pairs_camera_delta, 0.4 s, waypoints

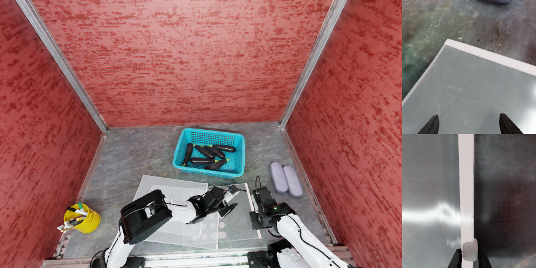R 247 380 794, -1 50 87, 99 -9 6, 13. L 145 311 864, 73 4 68, 49 67 -56, 56. Camera 881, -1 -64 -77

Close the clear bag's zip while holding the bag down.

R: position x=+8 y=+43 z=-32 rotation rx=-12.4 ry=+1.6 rz=-1.1 grip=-5 | L: position x=-5 y=+9 z=+6 rotation rx=-1.1 ry=-1.8 rz=+0.9 grip=-1
